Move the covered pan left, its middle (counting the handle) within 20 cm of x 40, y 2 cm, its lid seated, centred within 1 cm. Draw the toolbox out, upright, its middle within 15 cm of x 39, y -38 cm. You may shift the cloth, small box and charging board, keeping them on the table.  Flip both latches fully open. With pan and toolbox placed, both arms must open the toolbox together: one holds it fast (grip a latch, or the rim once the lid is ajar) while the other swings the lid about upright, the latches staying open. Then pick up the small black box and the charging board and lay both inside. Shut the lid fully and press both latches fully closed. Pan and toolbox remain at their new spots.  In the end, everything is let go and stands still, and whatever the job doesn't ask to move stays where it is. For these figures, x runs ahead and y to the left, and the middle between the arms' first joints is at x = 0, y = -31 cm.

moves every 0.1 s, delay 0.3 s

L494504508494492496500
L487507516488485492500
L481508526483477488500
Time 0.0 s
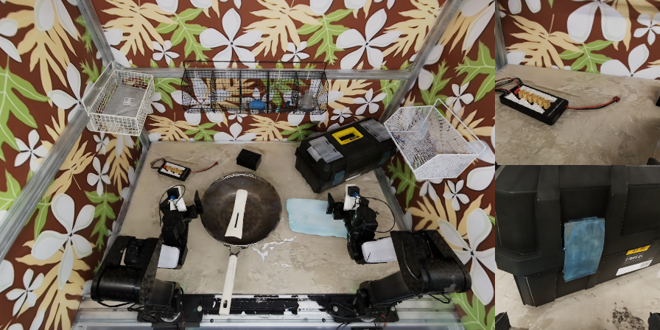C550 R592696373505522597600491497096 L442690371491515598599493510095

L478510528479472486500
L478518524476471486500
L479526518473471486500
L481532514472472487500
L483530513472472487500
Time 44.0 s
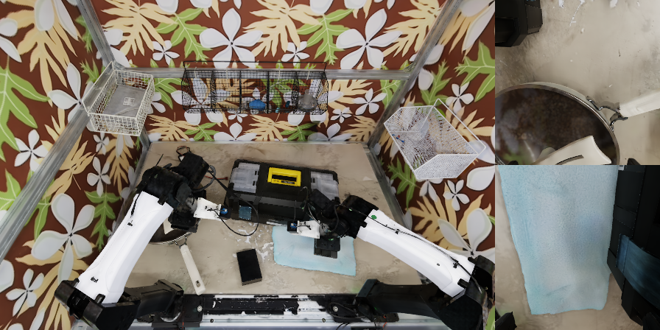C550 R561686326505597522517477596088 L463662335503598522483522404070

hold
R501501509500501501500 L500500500500500500475
R502501518 L500500500500500500475
R502501525 L500500500500500500487
R501500528
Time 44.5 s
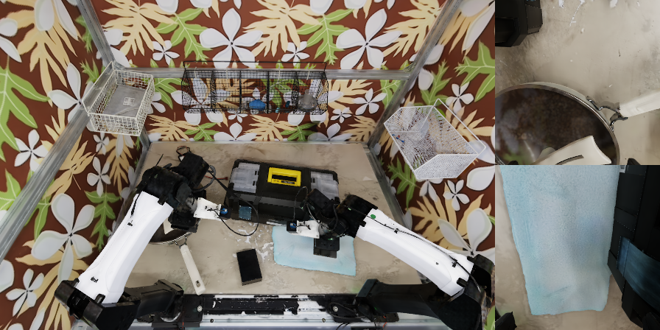C550 R560686326504598522516478596088 L463662335503598522483522404064

R499499525
R499500521501498502500
R498500514501498502500
R498500511502499502500
R498505510504500501500
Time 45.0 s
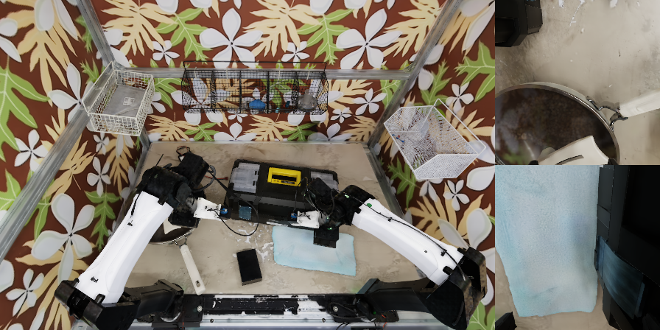C550 R562687333505598519518480596088 L463662335503598522483522404045

R497510509505500501500
R497515507505501501500
R497519504505501501500
R497515500505501501500
R497510496505501501500
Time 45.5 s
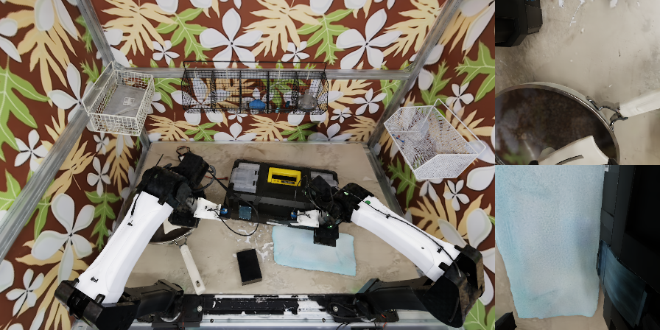C550 R562689333503599517516483597088 L463662335503598522483522404045

R496505487505502501500
R496505479504502500500
R496507472
R497510471
R498512471500503501500
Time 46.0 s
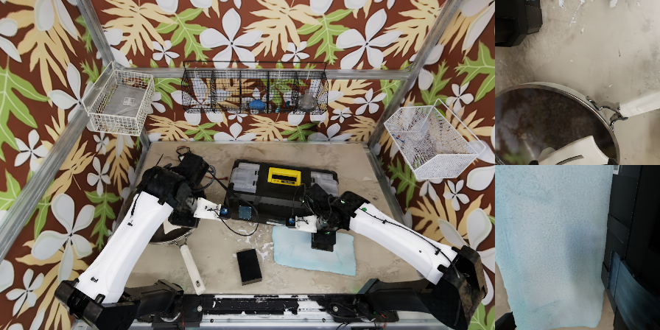C550 R561693330503598520515479597088 L463662335503598522483522404045

R499513471499504501500
R500514475499504500500
R501515479499504500500
R502515486499504500500
R504514492499504500500
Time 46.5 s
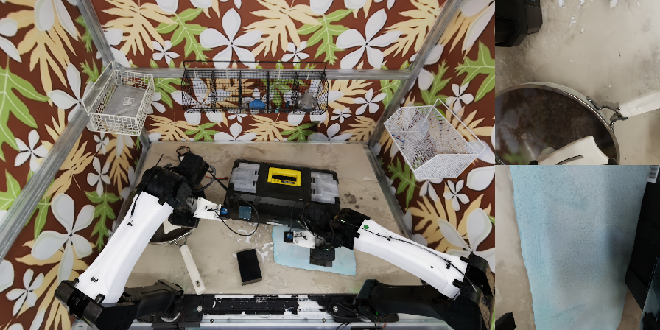C550 R558696322502597522514477596088 L463662335503598522483522404045

R504511497499503500500
R505510499498502499500
R505508502498502498500
R505507504498502499500
R506502510498502499500
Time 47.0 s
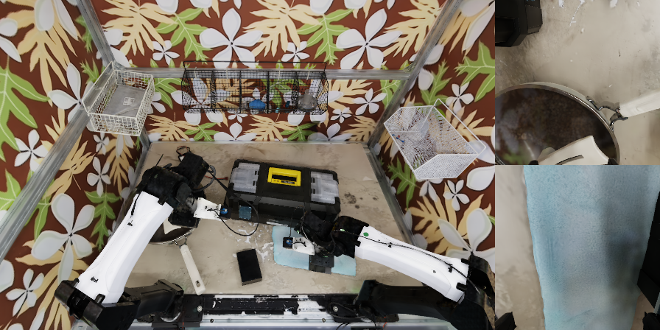C550 R558698319502597523516477596088 L463662335503598522483522404045

R508497516
R507484517
R503468514
R500468503506506505500
R501476491509515508500
R505491488509520510500
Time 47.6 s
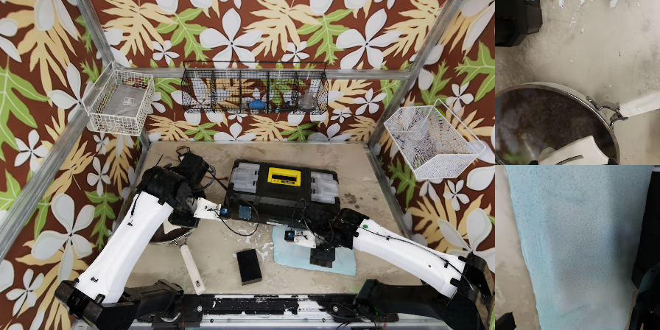C550 R559695323503598521519479596088 L463662335503598522483522404045

R505498493510523511500
R507505502511526510500
R504506507513527511500
R501504511516529515500
R501503513518531517500
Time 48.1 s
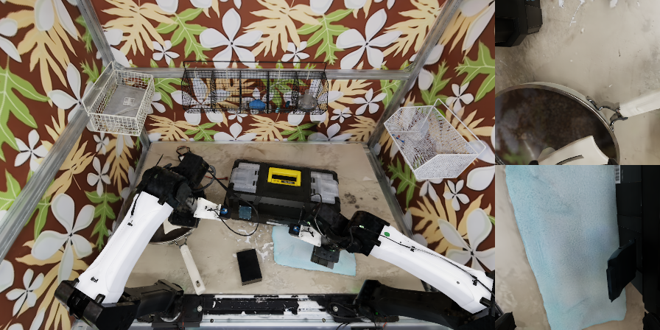C550 R558687321494595530535473590088 L463662335503598522483522404045

R500502515520533519500
R500502516521535520500
R500501517522536521500
R501500518523538522500
R501498519523538522500
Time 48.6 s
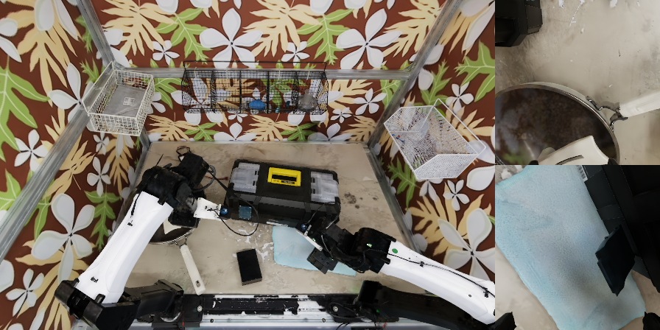C550 R559691321492588546563469571088 L463662335503598522483522404045

R502497519524538523500
R503497519523536522500 L518511504
R504497518522534521500 L535521508
R505497517521531519500 L550530513
R505496516520528518500 L554532519502498499500
